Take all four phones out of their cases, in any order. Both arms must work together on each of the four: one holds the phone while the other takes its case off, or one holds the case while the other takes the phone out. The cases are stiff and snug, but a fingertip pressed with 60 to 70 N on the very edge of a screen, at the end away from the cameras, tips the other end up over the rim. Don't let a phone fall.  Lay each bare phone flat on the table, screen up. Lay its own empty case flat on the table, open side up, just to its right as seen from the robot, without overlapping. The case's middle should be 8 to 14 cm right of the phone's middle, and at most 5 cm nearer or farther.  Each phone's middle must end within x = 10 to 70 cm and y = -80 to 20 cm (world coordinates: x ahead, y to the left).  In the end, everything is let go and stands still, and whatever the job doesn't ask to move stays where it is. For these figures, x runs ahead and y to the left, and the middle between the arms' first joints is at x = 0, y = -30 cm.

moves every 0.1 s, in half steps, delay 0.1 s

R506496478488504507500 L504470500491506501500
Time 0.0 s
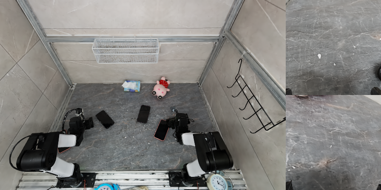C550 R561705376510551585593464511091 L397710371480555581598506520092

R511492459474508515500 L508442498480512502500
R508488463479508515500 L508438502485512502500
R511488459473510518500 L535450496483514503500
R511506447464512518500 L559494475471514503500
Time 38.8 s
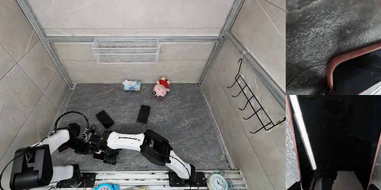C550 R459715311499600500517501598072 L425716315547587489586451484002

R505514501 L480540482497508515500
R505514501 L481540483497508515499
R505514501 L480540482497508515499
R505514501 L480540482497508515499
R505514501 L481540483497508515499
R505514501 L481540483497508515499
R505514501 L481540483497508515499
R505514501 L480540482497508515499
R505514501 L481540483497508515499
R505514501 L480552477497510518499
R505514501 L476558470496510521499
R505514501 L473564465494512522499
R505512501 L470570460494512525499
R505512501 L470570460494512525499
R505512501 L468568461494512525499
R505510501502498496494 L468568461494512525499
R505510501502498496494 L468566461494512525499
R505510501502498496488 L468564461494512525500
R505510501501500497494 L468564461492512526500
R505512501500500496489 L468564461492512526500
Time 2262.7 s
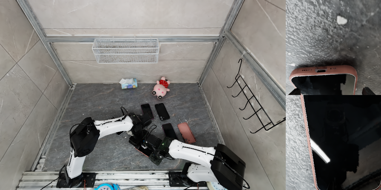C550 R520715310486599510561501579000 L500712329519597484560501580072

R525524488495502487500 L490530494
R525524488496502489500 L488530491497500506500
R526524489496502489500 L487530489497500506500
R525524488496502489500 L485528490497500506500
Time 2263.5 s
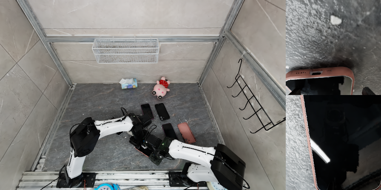C550 R520715310486599510561501579000 L500714329520597485560500580072

R526524489495502487500 L489520493497500506500
R525524488495502487500 L491516496497500506500
R525524488495502487500 L491514496497500506500
R525524488495502487500 L491514496499500505500
R526524489495502487500 L491514496
R525524488495502487500 L491514496
R525524488495502487500 L491512496
R525524488495502487500 L492512498
R526524489495502487500 L492504498
R526524489495502487500 L492496498
R525524488495502487500 L494488497
R525524488495502487500 L494482497
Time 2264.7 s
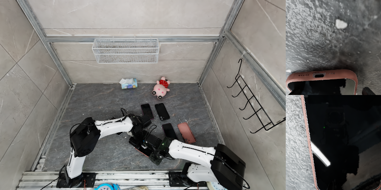C550 R520715310486598510561501579000 L500714329520597485560500580072

R525524488495502487500 L489482493
R525524488495502487500 L490482492
R525524488495502487500 L496482498
R526524489495502487500 L496482498
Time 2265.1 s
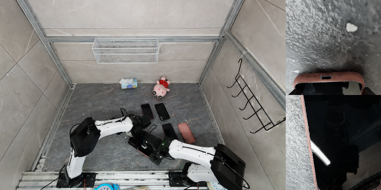C550 R520715310486598510561501579000 L498714328518597483560503580072

R526524489495502487500 L496482498
R525524488495502487500 L496482498
R525524488495502487500 L496482498
R525524488495502487500 L496482498
R525524488495502487500 L498482497
R525524488495502487500 L499484498
R525524488493502488500 L502486499
R525524488493502488500 L505490501
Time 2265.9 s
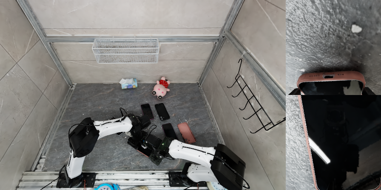C550 R520715310486598510561501579000 L497713327516597483560504580072

R525524488495502487500 L509494504
R525524488493502488500 L511496507
R525524488493502488500 L510496506
R525524488493502488500 L510496506
R524524486493502488500 L510496506
R524524486493502488500 L510498506
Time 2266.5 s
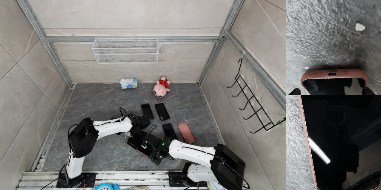C550 R520715310486598510561501579000 L497713327516597483560504580072

R525524488493502488500 L507498505
R525524488493502488500 L506498503
R524524486493502488500 L504498502
R524524486493500488500
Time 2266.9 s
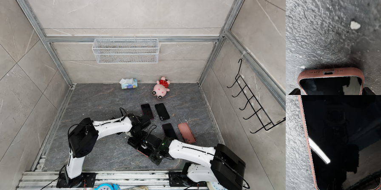C550 R520715310486598510561501579000 L497713327517597484560503580072

R525524488493502488500
R525524488493502488500 L503504501
R524524486493500488500 L501510502
R525524488493502488500 L501514502
R525524488493502488500 L499520498
R524524486493500488500 L496524498
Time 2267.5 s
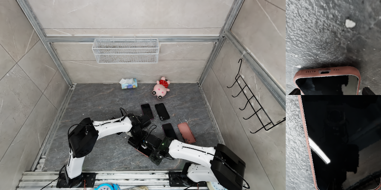C550 R520715310486598510561501579000 L498713328519597485560501580072

R524524486493500488500 L493528495
R525524488493502488500 L489528493496500505500
R525524488493502488500 L489526493494500506500
R524524486493500488500 L489524493494500506500
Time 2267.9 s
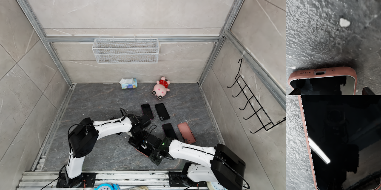C550 R520715310486598510561501579000 L499713329520597486560499580072

R525524488493502488500 L489524493494500506500
R524524486493502488500 L489524493494500506500
R524524486493502488500 L489524493494500506500
R524524486493502488500 L489522493494500506500
R525524488493502488500 L490522492496500505500
R525524488493502488500 L494516494
R524524486493500488500 L494514494
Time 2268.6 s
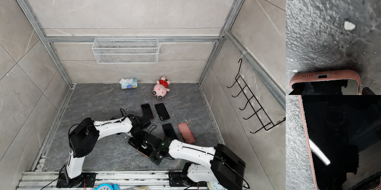C550 R520715310486598510561501579000 L499714328519597485560500580072

R524524486493500488500 L494512497
R524524486493502488500 L494512497
R524524486493502488500 L494510497
R524524486493502488500 L494510494
R525524488493502488500 L494502494
R525524488493502488500 L495494496
R524524486493502488500 L495488496
R524524486493502488500 L495482496
R524524486493502488500 L491482493
R524524486493502488500 L489482490
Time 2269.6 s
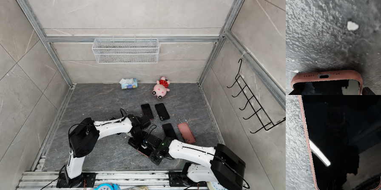C550 R520715310486598510561501579000 L498714327519597484560502580072

R524524486493502488500 L491482493
R525524488493502488500 L491482493
R525524488493502488500 L491482493
R524524486493502488500 L491482493
R524524486493502488500 L491482493
R524524486493502488500 L491482493
R525524488493502488500 L491482493
R524524486493502488500 L493484495
R524524486493502488500 L494486497
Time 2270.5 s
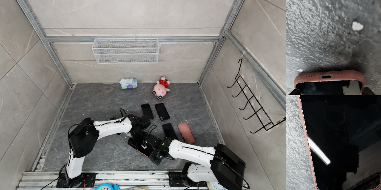C550 R520715310486598510561501579000 L497714327518597483560503580072

R524524486493502488500 L497490499
R524524486493502488500 L506492506
R524524486493502488500 L510496508
R524524486493502488500 L510498508
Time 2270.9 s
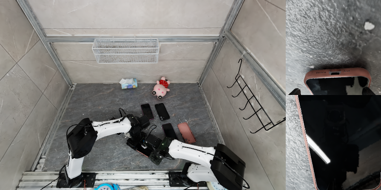C550 R520715310486598510561501579000 L496713325516597482560505580072

R524524486493502488500 L510498508
R524524486493502488500 L510498508
R524524486493500488500 L509498507
R524524486493500488500 L507498505
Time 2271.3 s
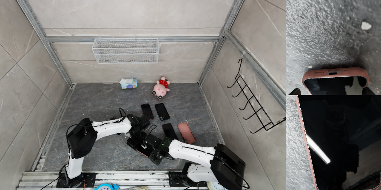C550 R520715310486598510561501579000 L496713326517597483560503580072

R524524486493502488500 L505498504
R524524486493502488500 L502498503
R524524486493502488500
R524524486493502488500 L501504502
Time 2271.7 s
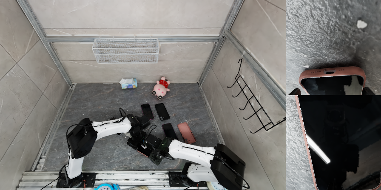C550 R520715310486598510561501579000 L497713326518597484560502580072

R524524486493502488500 L501510502
R524524486493502488500 L501516502
R524524486493502488500 L497520499
R524524486493502488500 L495524499
R524524486493502488500 L494526497
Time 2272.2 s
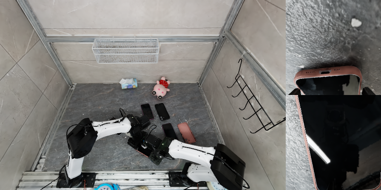C550 R520715310486598510561501579000 L498713327519597485560501580072

R524524486493500488500 L494522497
R524524486493500488500 L494520497
R524524486493502488500 L494520497
R524524486493502488500 L493518495
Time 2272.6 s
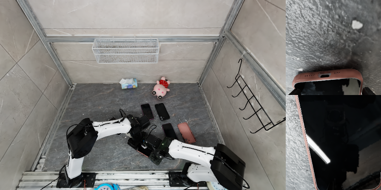C550 R520715310486598510561501579000 L498714327520597485560500580072

R524524486493502488500 L493518495496500505500
R524524486493502488500 L493518495496500505500
R524524486493502488500 L493518495496500505500
R524524486493502488500 L493516495496500505500
R524524486493502488500 L494516497
R524524486493502488500 L494514497
R526524485493502488500 L494514497
R526524485493502488500 L495512496
R526524485493502488500 L495510496
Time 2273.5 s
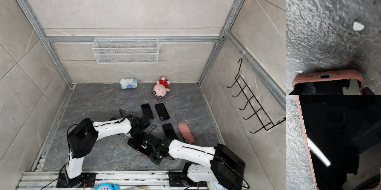C550 R520715310486598510561501579000 L498715327519597485560501580072

R526524485493502488500 L495510496
R526524485493502488500 L495510496
R526524485493502488500 L498510501
R526524485493502488500 L502510503
R526524485493502488500 L505510509
R526524485493502488500 L509508511
R526524485493500488500 L512508516
R526524485493502488500 L513506518
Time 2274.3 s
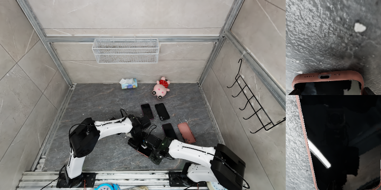C550 R520715310486598510561501579000 L498715327517597483560503580072

R526524485493502488500 L516506523
R526524485493502488500 L520506526
R526524485493502488500 L520504526506502494500
R526524485493502488500 L520504526508502493500
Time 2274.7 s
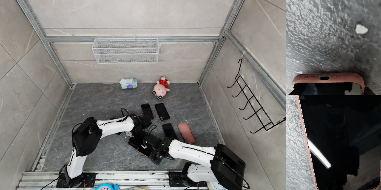C550 R520715310486598510561501579000 L498715327515597480559508580072

R526524485493502488500 L520502526508502493500
R526524485493502488500 L520502526508502493500
R526524485493502488500 L520502526509502492500
R526524485493502488500 L520502526509502492500
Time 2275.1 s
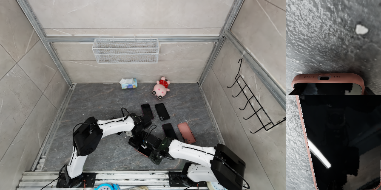C550 R520715310486598510561501579000 L498715327514597479559508580072

R526524485493502488500 L520502526509502492500
R526524485493502488500 L520502526509502492500
R526524485493502488500 L521492527509502492500
R526524485493502488500 L524480530509502492500
R526524485493502488500 L524476530509502492500
R526524485493502488500 L521474527509502492500
R526524485493502488500 L515478521508502493500
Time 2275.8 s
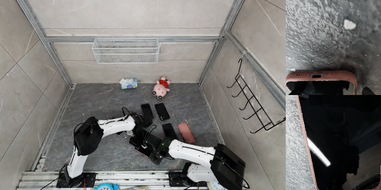C550 R520715310486598510561501579000 L500715328515597480559507580072

R526524485493502488500 L511480519508502493500
R526524485493502488500 L511480519508502493500
R526524485493502488500 L511480519508502493500
R526524485493500488500 L511480519508500493500
R526524485493502488500 L510480517506500494500
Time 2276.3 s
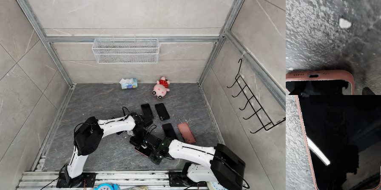C550 R520715310486598510561501579000 L500715329516597482560506580072

R526524485493502488500 L510482513504500495500
R526524485493502488500 L506486506
R526524485493502488500 L503492501
R526524485493502488500 L499496498
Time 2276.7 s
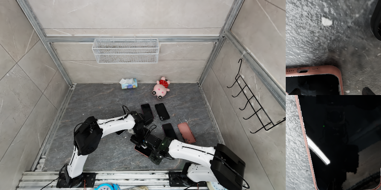C550 R520715310486598510561501579000 L501713331518597484560503580072

R526524485493502488500 L499496498
R526524485493502488500 L499496498
R526524485493502488500 L499496498
R526524485493502488500 L499496498
R526524485493502488500 L499496498
R526524485493502488500 L499496498
R526524485493502488500
R526524485493502488500
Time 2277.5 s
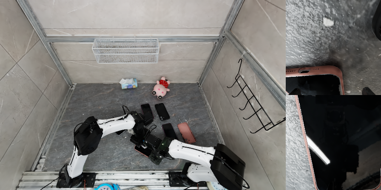C550 R520715310486598510561501579000 L501713331517597483560503580072

R526524485493502488500
R526524485493502488500
R526524485493500488500
R526524485493502488500
R526524485493502488500
R526524485493502488500
R532524484494502485500
R537524481493502483500
R539524480492502482500
R544526476491502480500
R550528475489502477500
R552526474489502477500
R550526475490502478500
R549526476490502478500
R549526476490502478500
R549528476490502478500
R549526476490502478500
R549526476490502478500
R549526476490502478500
R549526476490502478500
R549528476490502478500 L493500495500496500500
R549528476490502478500 L483500491500492500500
R549526476490502478500 L483502491500494500500
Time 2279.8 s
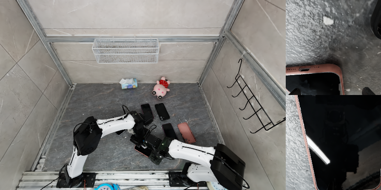C550 R520715310486598510561501579000 L501712331518597484560503580072

R549526476490502478500 L482506490500492500500
R549528476490502478500 L484510493500490500500
R549528476490502478500 L481512491499488503500
R549526476490502478500 L482510492501488502500
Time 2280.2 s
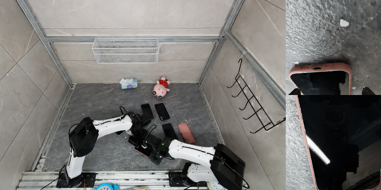C550 R520715310486598510561501579000 L498711329518597484558502582072

R549526476490502478500 L483510494501488502500
R549526476490502478500 L481510495501488502500
R549528476490502478500 L487510498501492502500
R549528476490502478500 L491512501501494502500
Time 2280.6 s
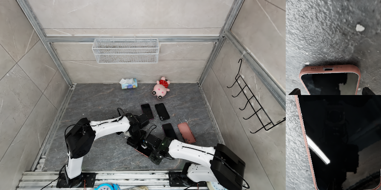C550 R520715310486598510561501579000 L496711327519597485554503584072

R549528476490502478500 L493512504
R549528476490502478500 L492514502
R549526476490502478500 L492514502
R549526476490502478500 L491514501
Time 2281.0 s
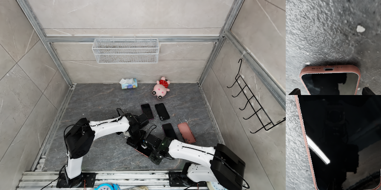C550 R520715310486598510561501579000 L496711328520597485553502585072

R549526476490502478500 L494510501
R549528476490502478500 L497506502
R549528476490502478500
R549528476490502478500
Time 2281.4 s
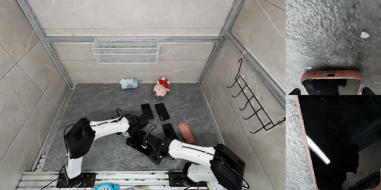C550 R520715310486598510561501579000 L495712328519597486552502585072

R549526476490502478500
R549528476490502478500
R549526476490502478500
R549528476490502478500 L498506497
R549526476490502478500 L497510495
R549528476490502478500 L497514495
R549526476490502478500 L501514497
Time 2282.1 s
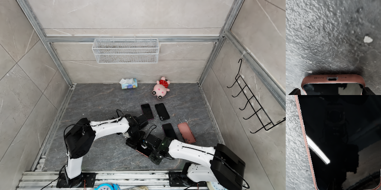C550 R520715310486598510561501579000 L494713327518597485552503585072

R549528476490502478500 L503514501
R549528476490502478500 L503516501
R549528476490502478500 L502516499
R549526476490502478500 L501514497
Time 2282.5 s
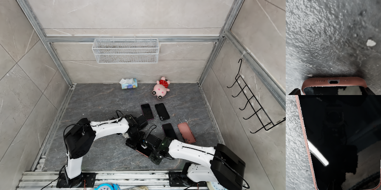C550 R520715310486598510561501579000 L494714327519597486552502585072

R549526476490502478500 L501514497
R549526476490502478500 L501512497
R549528476490502478500 L498512497
R549528476490502478500 L499512498
R549528476490502478500 L498512497
R549526476490502478500 L499512498
R549526476490502478500 L502500499
R549526476490502478500 L503490501
R549526476490502478500 L504486502
R549528476490502478500 L504482502
R549528476490502478500 L504484502
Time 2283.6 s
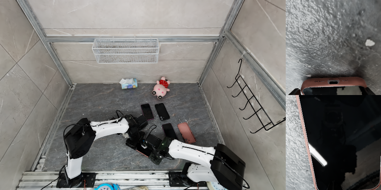C550 R520715310486598510561501579000 L495714328519597486552502585072

R549526476490502478500 L504486502
R549526476490502478500 L504486502
R549526476490502478500 L506486503
R549528476490502478500 L506486503
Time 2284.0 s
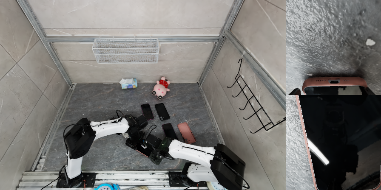C550 R520715310486598510561501579000 L494714327519597486552503585072

R549526476490502478500 L507486505
R549528476490502478500 L505490504
R549526476490502478500
R549528476490502478500
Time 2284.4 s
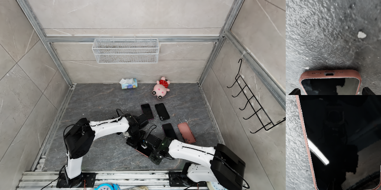C550 R520715310486598510561501579000 L495712328520597486552502585072

R549526476490502478500 L499504498
R549528476490502478500
R549528476490502478500
R549528476490502478500
R549526476490502478500 L499508498
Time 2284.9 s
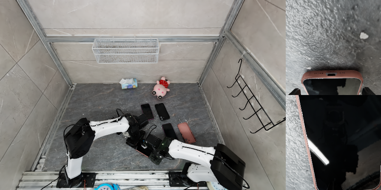C550 R520715310486598510561501579000 L495712328519597486552503585072

R549526476490502478500 L498510497
R549526476490502478500 L499514498
R549528476490502478500 L498520497
R549528476490502478500 L498524497
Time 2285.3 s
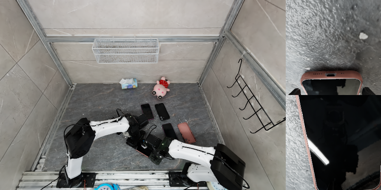C550 R520715310486598510561501579000 L495712328519597486552502585072

R549528476490502478500 L494528494
R549526476490502478500 L494524494
R549526476490502478500 L494520494
R549526476490502478500 L495514496
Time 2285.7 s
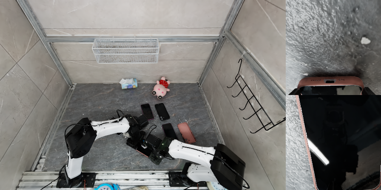C550 R520715310486598510561501579000 L495714328519597486552502585072

R549528476490502478500 L494514494
R549528476490502478500 L494514494
R549528476490502478500 L494514494
R549526476490502478500 L494514494
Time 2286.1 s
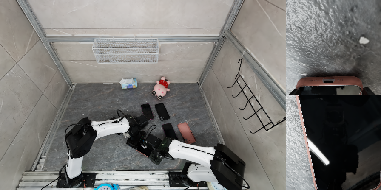C550 R520715310486598510561501579000 L496714328520597486552502585072

R549526476490502478500 L494512494
R549528476490502478500 L494510494
R549528476490502478500 L494508494
R549528476490502478500 L495498496
R549526476490502478500 L496488498
R549526476490502478500 L497482499
R549526476490502478500 L499480498
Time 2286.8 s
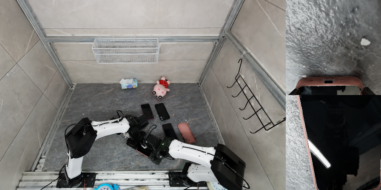C550 R520715310486598510561501579000 L496715328520597486552501585072

R549526476490502478500 L499482498
R549526476490502478500 L500482500
R549528476490502478500 L500482500
R549528476490502478500 L500484500
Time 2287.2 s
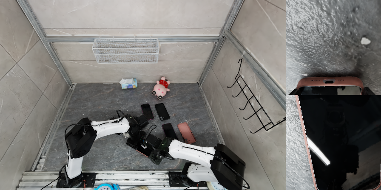C550 R520715310486598510561501579000 L495714328519597486552502585072

R549528476490502478500 L500484500
R549526476490502478500 L500484500
R549526476490502478500 L500486500
R549526476490502478500 L501488502
R549526476490502478500 L504492502
